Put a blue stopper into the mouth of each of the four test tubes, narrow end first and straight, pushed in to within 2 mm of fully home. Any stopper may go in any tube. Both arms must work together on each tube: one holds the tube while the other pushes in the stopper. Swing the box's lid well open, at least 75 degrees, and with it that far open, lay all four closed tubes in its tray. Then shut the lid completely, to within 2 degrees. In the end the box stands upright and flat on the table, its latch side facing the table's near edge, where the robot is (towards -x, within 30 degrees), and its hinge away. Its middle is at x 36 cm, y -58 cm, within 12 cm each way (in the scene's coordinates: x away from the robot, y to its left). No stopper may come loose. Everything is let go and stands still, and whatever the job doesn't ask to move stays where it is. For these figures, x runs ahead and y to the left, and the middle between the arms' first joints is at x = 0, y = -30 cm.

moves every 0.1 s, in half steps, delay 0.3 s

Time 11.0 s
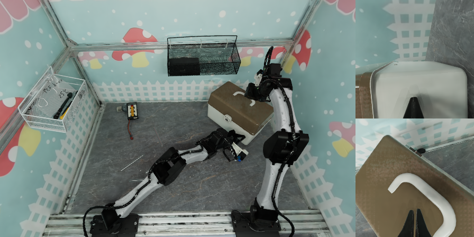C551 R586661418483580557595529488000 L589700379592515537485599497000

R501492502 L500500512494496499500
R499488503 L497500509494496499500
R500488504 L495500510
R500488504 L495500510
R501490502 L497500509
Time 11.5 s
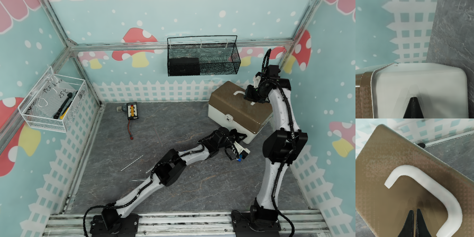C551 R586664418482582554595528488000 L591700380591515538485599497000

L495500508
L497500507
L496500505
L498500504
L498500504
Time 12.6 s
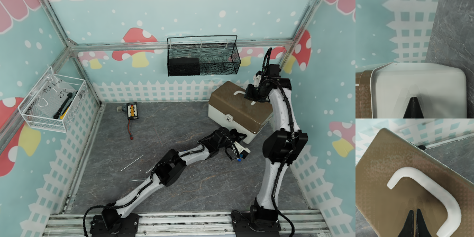C551 R586663418482581555595528489000 L591700380591515538486599494000

R501496502
R502494489506508494500 L485500481
R505492478508516490500 L472500461
R502480463512524485500 L453490445
R497454462520530480500 L448428438508502490500
R494452468522530479500 L453390445513502482500
R482442469522534479500 L452388443515500479500
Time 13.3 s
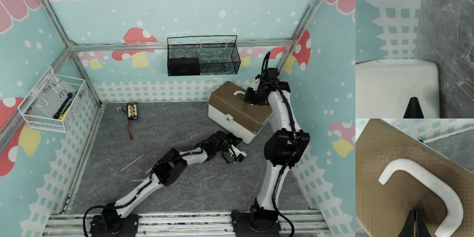C551 R586666414487583555595525485000 L584714378588524541479597489000

R475438469521536477500 L452396440515500479500
R468438461519538478500 L449410435513498482500
R464442454519538478500 L449410435511498481500
R466448451519542478500 L447408436513496480500
R470454450519544478500 L447408439513496480500
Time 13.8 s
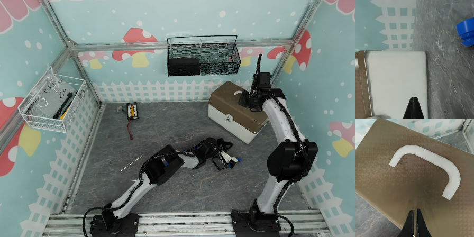C551 R578660405505578562595515474000 L570708369586522546480598491000

R475478457519544478540 L440406448511498481500
R483504459518546476540 L436406456511502484500
R491520463518546476540 L436408463509504485500
R498534475519544478540 L436410470509504485500
R505540485523542480540 L430416481507504486500
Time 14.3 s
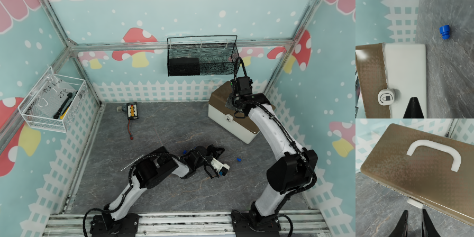C551 R564658395527571565591504458042 L554702359584517552484598493000

R506552491523540480523 L425422487507506488500
R511532498521532484506 L453434485505508490500
R504540502519528485500 L456436483507506488500
R504552502518528484500 L452442481507504488500
R499566498517528482500 L439448480505502490500
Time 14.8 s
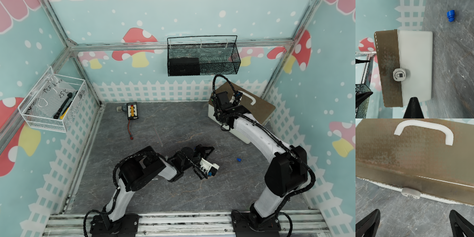C551 R561669391543564563583498445087 L540694359581514556487599494000

R499556498514524484500 L451446486505502490500
R508536505513520487500 L461444487507502488500
R516516511512518490500 L470448483507504488500
R519512511512516490500 L469456484506504491500
R520516509508514490500 L472458487506502491500
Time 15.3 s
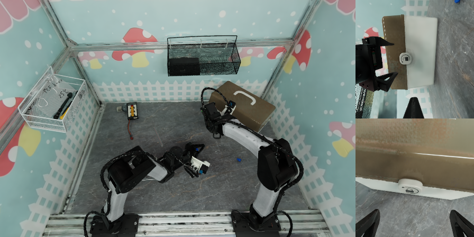C551 R560680391553558561577496437087 L529690360579511561490599495000

R520516506505512490500 L477458486506504491500
R519514504505510490500 L483460485506504491500
R519514504504510488500 L486462485505506492500
R521514503502510489500 L486462485505506492500
R521514503502510489500 L486462485505506492500
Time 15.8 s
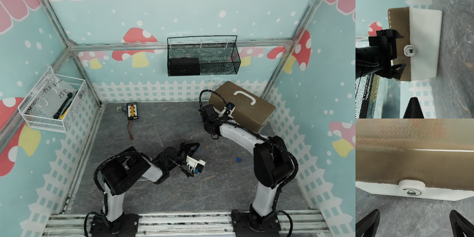C551 R560682393555556562575499434087 L523688360577509564492600496000

R523512502502510489500 L488464484505506492500
R522510500502510489500 L495466484506506494500
R521508499501510490500 L501470483504508495500
R521506499501510490500 L503470482504508495500
R519506497501510490500 L503470482504508495500
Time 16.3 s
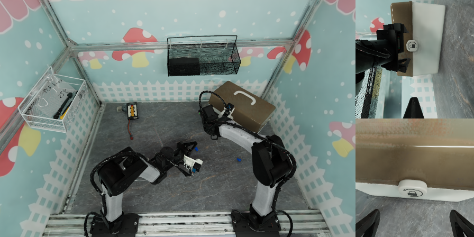C551 R560684394556554562575499434087 L520687360575507565493600496000

R519504497501510490500 L503472482504508495500
R515504497499508491500 L505476485504508495500
R511500498500504493500 L505488490501506497500
R506496498 L506500491
R503494501 L505502492
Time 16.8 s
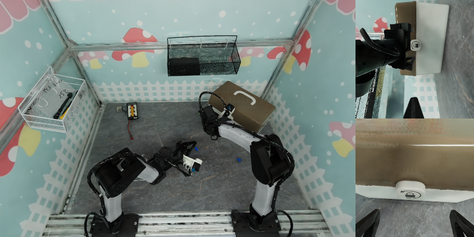C551 R562685394559553561573497431087 L519683360576504565496600498000

L502502496
hold
hold
hold
hold
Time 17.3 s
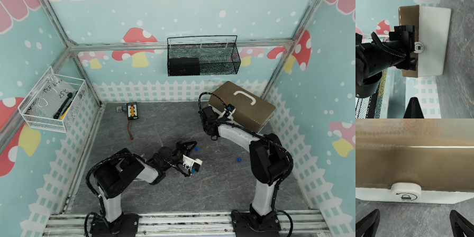C551 R563685394561551560572496430087 L520683359577504564496600498000

R505500516
R513504532498500501500
R515506542
R512508549
R505510542
R503510534502496506500
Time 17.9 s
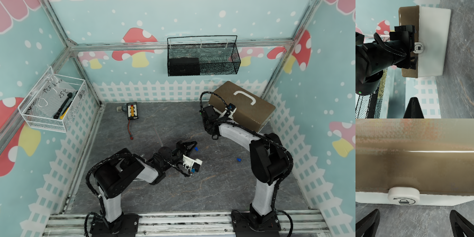C551 R566685396563551559570495429087 L520683359577504564496600498000

R496506527502496506460
R490504521502496506460
R486502516502494506460
R495502508499496503460
R494502506499498503460
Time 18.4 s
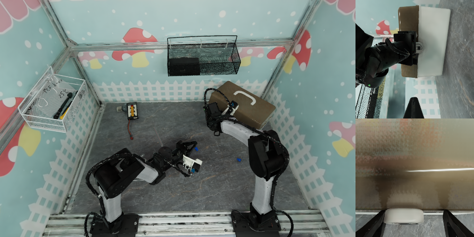C551 R568687401563551559570496429049 L520683359577505564496600498000

R494502506499498503460
R494502506499498503460
R494502506
R494502506
R496502505
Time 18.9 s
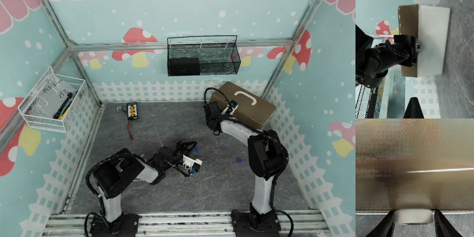C551 R568687402563551559570496429047 L520683359577505564496600498000

R496502505
R496502505
R496502505
R498502489501488502490
R503502475501480502490
R506502458501470502490
R507502444496464498490
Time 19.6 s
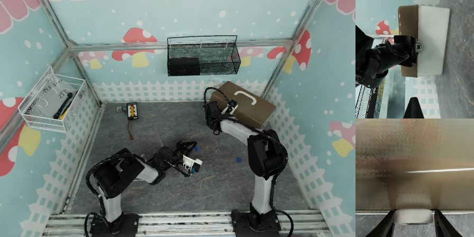C551 R568687402562551559571496429047 L520683359577505564496600498000

R509500440495460496490
R509500440494460494490
R510502441494458494490
R509502444495458496490
R509502444495458496490
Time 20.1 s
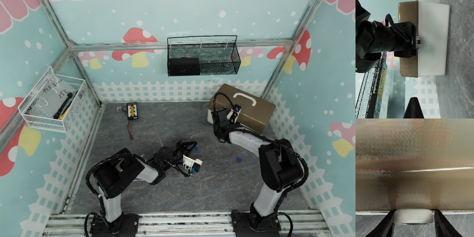C551 R570687394548551571583499444047 L520683359577505564496600498000

R508502445497456495490
R504502447498456497490
R503502448498454497490
R502502451498454497490
R500502452501454497490
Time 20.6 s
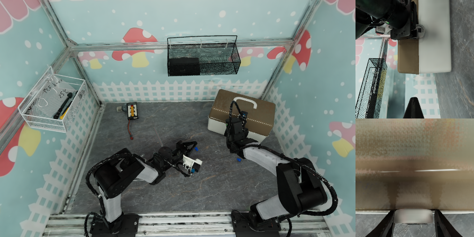C551 R575687384532552579593498464047 L520683359577505564496600498000

R493502464501464497490
R488500467501466497490
R489500472502468499490
R489500469500468500490
R483502473501470502490
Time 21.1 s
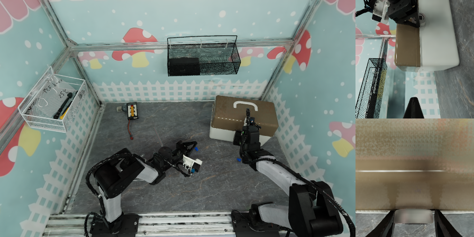C551 R579687377517553583598497482047 L520683359577505564496600498000

R481500474501472502490
R481500474503472501490
R482502471503472501490
R482502471503470501490
R479500475503474501490
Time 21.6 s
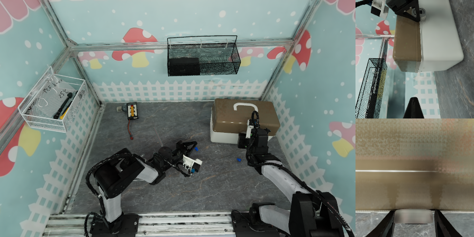C551 R582687374508553584600497492047 L520683359577505564496600498000

R476500482501478502490
R474500486501482502490
R472500487501484502490
R472500487501484502490
R472500487501486502490
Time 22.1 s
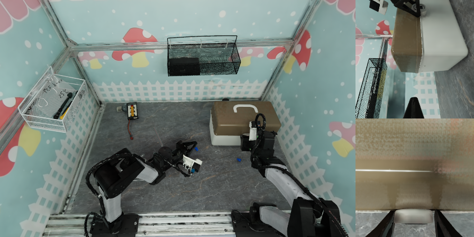C551 R583687372502553585600497499047 L520683359577505564496600498000

R474502488502486503490
R476500492502488503490
R481500496502492503490
R486500500501494502490
R489500502
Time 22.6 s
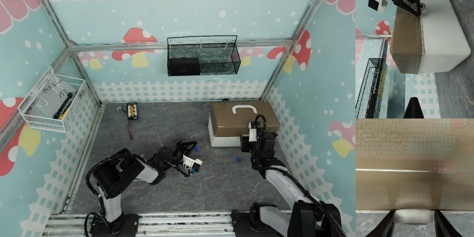C551 R581687370499553585600496503047 L520683359577505564496600498000

R492500503
R494500502
hold
hold
hold
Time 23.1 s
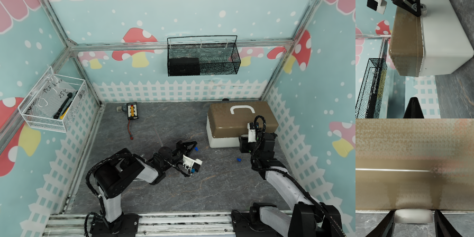C551 R580687370497553585600497506047 L520683359577505564496600498000

R507500496501494502490
R510500489501488502490
R511500484500482500490
R515502479499480498490
R516502478498480497490
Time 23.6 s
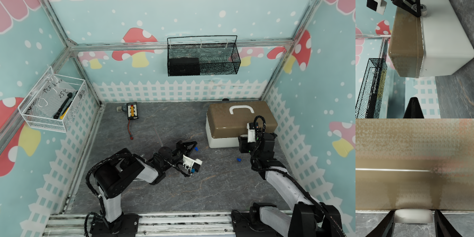C551 R580687369492552585600499510047 L520683359577505564496600498000

R516502478500480496490
R514502481500486496490 L524500504
R510500486500492496490 L548500507
R509500492 L572502516
R509500492 L586520519
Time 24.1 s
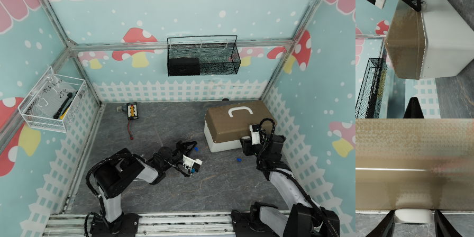C551 R581687367482552584598500521047 L520683359577504564496600498000

R510502494 L560540519494496509500
R510502494498502497520 L529544515492496510500
R511502495498502497520 L503542512492494510500
R509500496499504498518 L498536508494496509500
R522506500496512498500 L500534507495496508500
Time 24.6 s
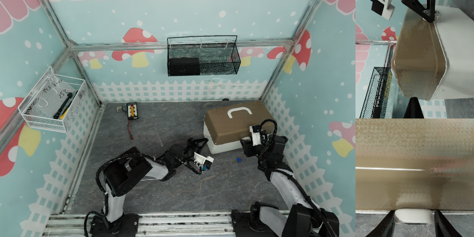C551 R581687366480552583597499524047 L534679360579500561499600501000

R523510502493514497500 L500530507497496507500
R523510502493514497500 L502530506497496507500
R521508503496514498500 L502526506497498507500
R517502504499510498500 L500518504
R512500504500508500500 L499506503
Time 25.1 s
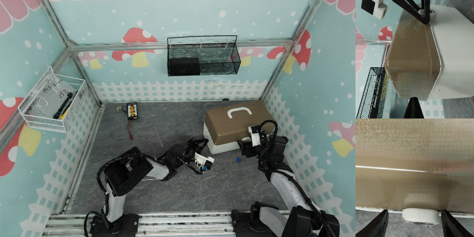C551 R579687365477552582596499528065 L533681361578503562497600499000

R513492482
R515484460
R521472437497500499464
R519470422490494499464
R511484424484490501481
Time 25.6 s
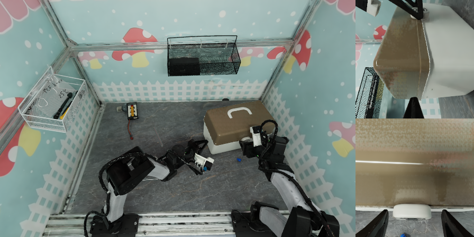C551 R583686364483552584598497521065 L533683361578505563495600498000

R508476428481486500500
R507466429478484500500
R507460434480484499500
R495452470478482500500
R486452504478482502500
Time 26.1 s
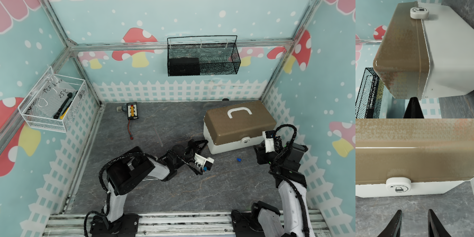C551 R593677350489558581599496516030 L533683361578505563495600498000

R484452527479484501500
R488462544479488501500
R487466551483492499500
R489460557486494497500
R490464566487498499500
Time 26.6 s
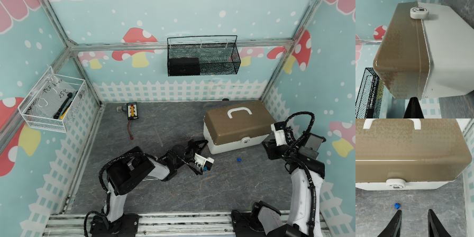C551 R595667353486566573598498521030 L533683361578505563495600498000

R490470570486500500500
R489474571486500500500
R487480572486502500500
R485484574487502499500
R482488571487500499500
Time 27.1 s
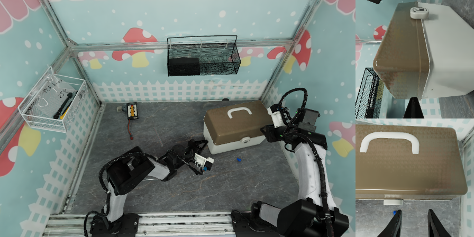C551 R594659370485573567597497524030 L533683361578505563495600498000

R482492568487500499500
R482496561488500500500
R483498551488500500500
R483500540489500502500
R485500529491500501500
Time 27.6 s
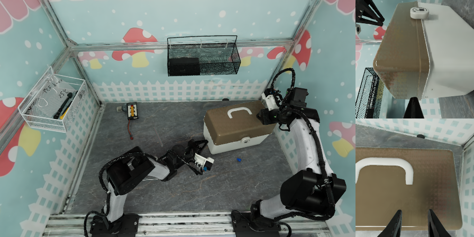C551 R593657384487577563597497524030 L533683361578505563495600498000

R485508517494498502500
R484514512494498502500
R485518510494496502500
R484520512496496500500
R485518514
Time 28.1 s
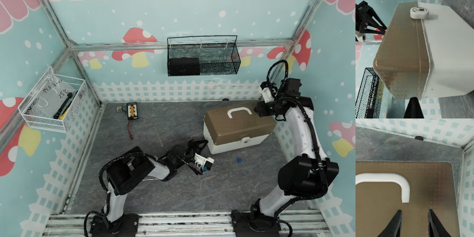C551 R592657391489579560597497522030 L533683361578505563495600498000

R484514515
R485514517
R485512514
R486512511
R487510509
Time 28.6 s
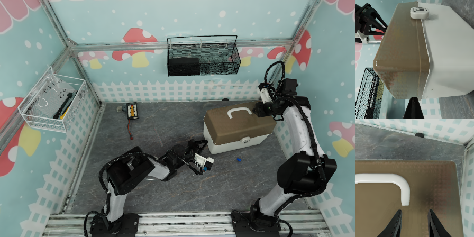C551 R592660392489580558597497523030 L533683361578505563495600498000

R485510507
R485510507
R487510506
R489510505
R492508503
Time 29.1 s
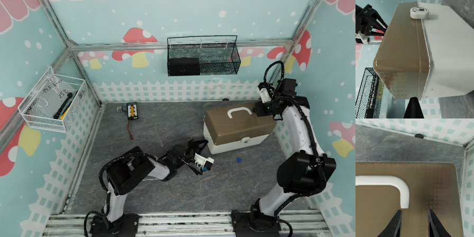C551 R591660393489580559597497523030 L533683361578505563495600498000

R496506500
R496502500
hold
hold
hold
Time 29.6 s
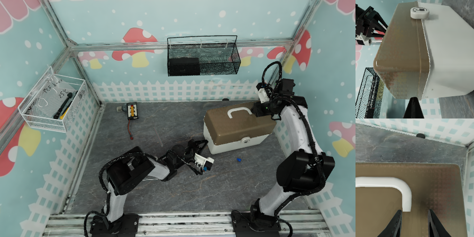C551 R590661393488581558597497524030 L533683361578505563495600499000

hold
hold
hold
R491510501
R484520501498500501500
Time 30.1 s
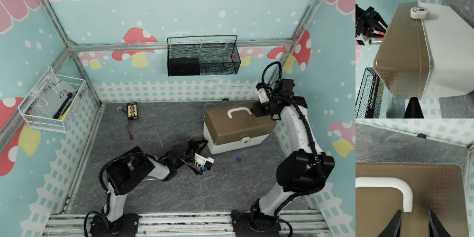C551 R590661394487580558597498524030 L533683361578505563495600499000

R483524499
R487520499
R496514500
R501506502
R503502501
R505506497
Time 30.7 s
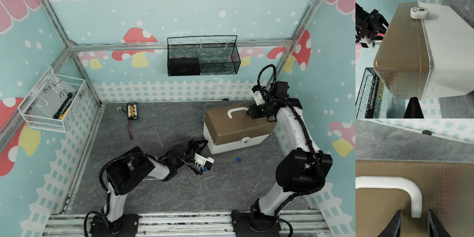C551 R586666393485582556597500526030 L533683361578505563495600499000

R504512495
R505518490
R504516488496502498470
R506516487494502499470
R504516483493502500486
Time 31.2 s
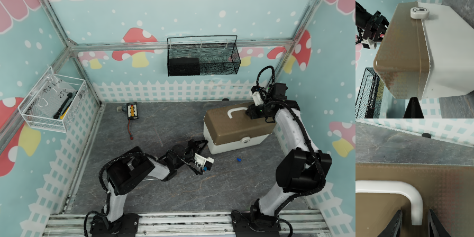C551 R586667395486579560597498525022 L533683361578505563495600499000

R504518483492502498486
R504518483492502498486
R504518483492502498490
R505516485492502498490
R505516485492502498490
R503516486492502498490
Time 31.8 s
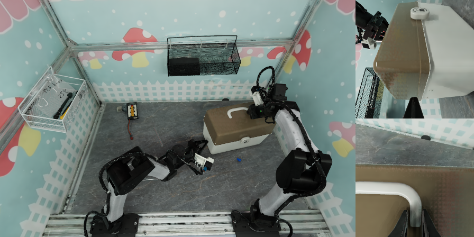C551 R586667396486578561597498525015 L533683361578505563495600499000

R503514486492502498490
R503514486492502498490
R503514486492502498490
R504514488492502498490
R504514488492502498490
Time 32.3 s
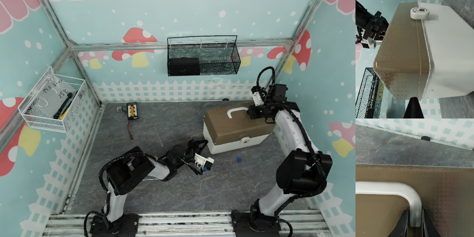C551 R586667395486578561597498525015 L533683361578505563495600499000

R502514489492502498490
R502514489492502498490
R502512489493502500490
R502514489493502500490
R502514489493502500490
R502512489493502500490
R502514489493502500490
R502512489493502500490
R503502493494502499490
R502488496497500499490
R501480502500500500490
R501470509504500500490
R500464519
R497456528509500499490
R494448539512498500490
R493440548514498500490
R492434555517498501490
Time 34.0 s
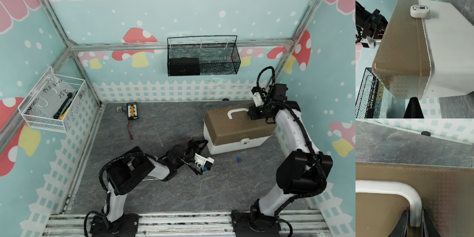C551 R586666394487581556597499524015 L533683361578505563495600499000

R491430560520498501490
R488430560523498502490
R488430560525498503490
R488434560528498503490
R489438557528498503490
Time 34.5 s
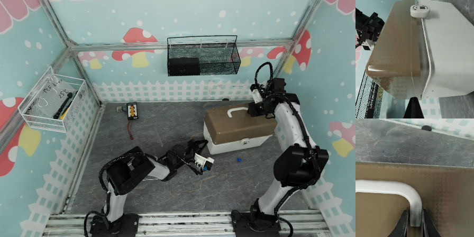C551 R586665395488585551597499525015 L533683361578505563495600499000

R489438557529498505490
R489438557531498504490
R490438554532498506490
R490440554532498506490
R490440554532498506490
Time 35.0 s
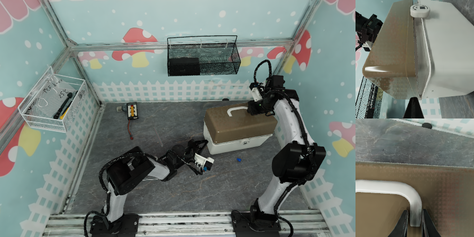C551 R586665396489587548597499525015 L533683361578505563495600499000

R490440554532500506490
R491442553534500504490
R492444550534498504490
R495446548531498504490
R496448545530498502490
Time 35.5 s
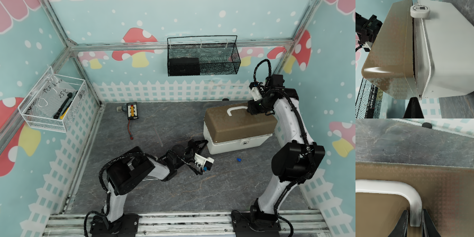C551 R586664397489587548597499524015 L533683361578505563495600499000

R497454540527498502490
R500464529522498500490
R501472521516498499490
R501478513511498498490
R503482508508498497490
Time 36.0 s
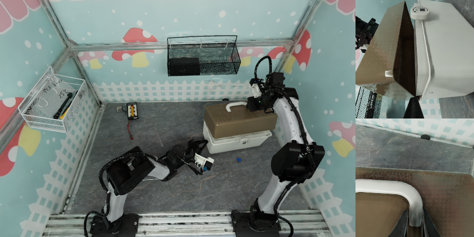C551 R585660401487582555597499524015 L533683361578505563495600499000

R505486504505498497490
R504486502505498497490
R504488502505498497490
R504488502
R503490501
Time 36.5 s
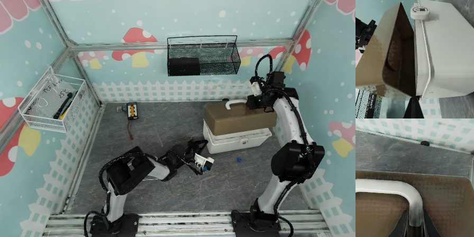C551 R584659403486580558597499524014 L533683361578505563495600499000

R504490500
R504492500
R503494498
R502494499
R502494499
R502494499
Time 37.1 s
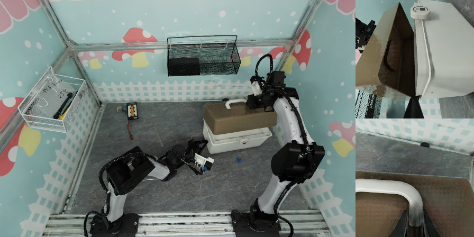C551 R584659403486580558597499524014 L533683361578505563495600499000

R502494499
R501494497
R501494497
R502494499
R502494499
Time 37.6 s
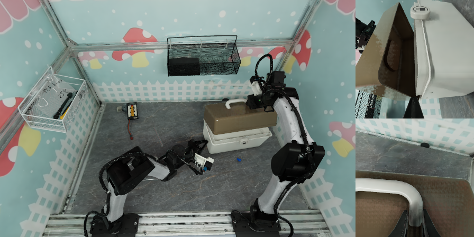C551 R584658403486580559597498525014 L533683361578505563495600499000

R502494499
R501494497
R501496497
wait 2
R501504502
R501506502
R501506502
R501506502 L504482507500502500500
R501506502 L508464512499506498500
R501506502 L519450519499508498500
R501506502 L530432524502510496500
R501506502 L544434517504510495500
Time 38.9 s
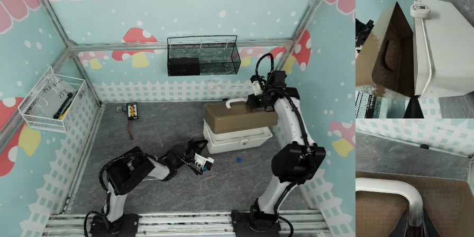C551 R584657403486579560597498525014 L534684362578507562494600497000

R501504502 L553450511502508496500
R501504502 L541456509
R501504502 L529462512
R501504502498500501516 L519482504
R500504500498500501516 L514490500
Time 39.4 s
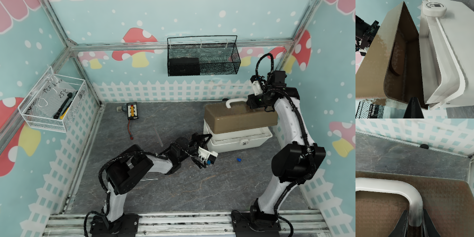C551 R584657403487579560597498525014 L539675367580502561497600500000

R498504501498500501513 L511490498
R496530486488500503500 L511484498
R496554479479500504500 L511478498
R497558481476500503500 L509476499
R497556481478500502500 L508476497
